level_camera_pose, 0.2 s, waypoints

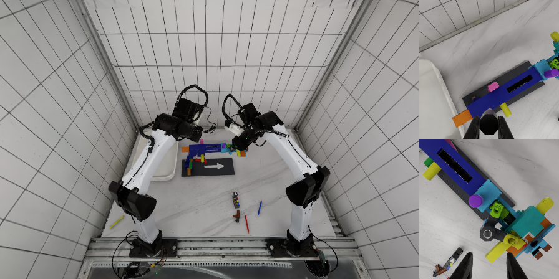R 129 630 501, -30 91 28, 68 0 73, 32. L -62 565 518, 24 78 57, 90 4 -44, 14. Camera 893, 0 76 65, 100 0 0
R532657375470591528568500573032 L485641379524578557590504456014

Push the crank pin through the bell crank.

R541655374471590534574499567033 L492641378525579556589505454000
